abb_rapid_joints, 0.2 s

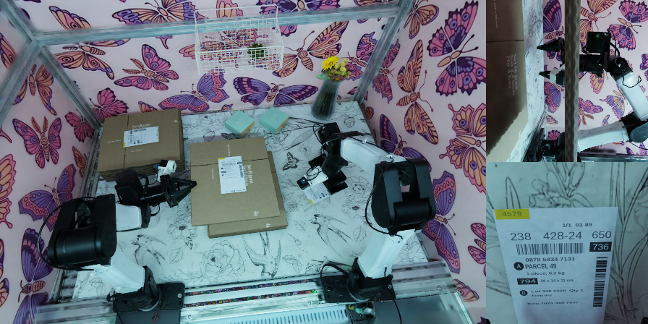R joints 6 108 73 -53 1 -107, 339 -266 46, 2 1 -100, 92 40 2, 94. L joints 7 98 24 56 82 -74, 297 172 148, 26 -97 -4, 2 -3 100, 6. Camera -82 12 876, 53 0 -85, -4 -100 -3
T_ROB_R: MoveAbsJ [6.4,108.0,72.7,-53.3,0.5,-106.7], vmax, fine, tool0;
T_ROB_R: g_MoveTo 93.9;
T_ROB_L: MoveAbsJ [7.3,97.8,24.5,56.2,81.9,-73.6], vmax, fine, tool0;
T_ROB_L: g_MoveTo 6.3;

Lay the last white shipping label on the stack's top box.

T_ROB_R: MoveAbsJ [6.5,109.1,72.7,-53.9,0.7,-106.7], vmax, fine, tool0;
T_ROB_R: g_MoveTo 94.4;
T_ROB_L: g_MoveTo 0.0;
